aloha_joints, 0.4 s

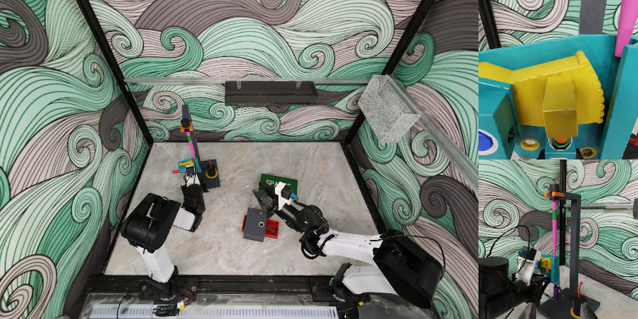R joints 46 78 23 69 -6 2, 256 -13 274, 60 76 25, 79 -62 0, 33. L joints -18 102 28 68 -35 -3, 419 263 136, 96 28 -9, 28 -96 -1, 18. Camera -123 49 879, 64 1 -77, 0 -100 0
[-0.316, 1.785, 0.485, 1.188, -0.609, -0.047, 0.19, 0.805, 1.362, 0.406, 1.203, -0.099, 0.036, 0.36]

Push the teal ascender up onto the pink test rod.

[-0.321, 1.637, 0.535, 1.028, -0.612, -0.088, 0.06, 0.805, 1.362, 0.406, 1.203, -0.099, 0.036, 0.36]
